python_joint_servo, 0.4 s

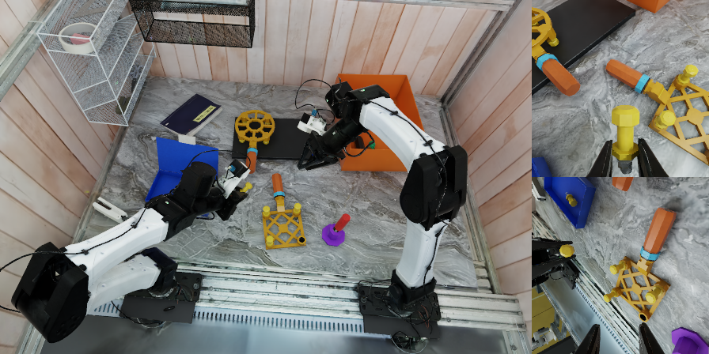R joints 26 113 101 -77 -40 -1, 297 -45 172, -25 60 -76, 35 -68 -65, 32. L joints -30 54 22 -7 12 8, 232 122 113, 55 -58 -60, -72 -70 1, 18. Camera -186 33 894, 52 3 -85, 7 -100 1
right.servo_j([0.456, 1.968, 1.761, -1.337, -0.695, -0.020])
right.gripper.move(0.032)
left.servo_j([-0.531, 0.936, 0.390, -0.116, 0.216, 0.138])
left.gripper.move(0.018)

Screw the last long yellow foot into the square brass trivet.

right.servo_j([0.453, 1.958, 1.779, -1.409, -0.718, -0.032])
left.servo_j([-0.630, 1.413, 0.511, 0.505, 0.457, 0.184])
left.gripper.move(0.013)
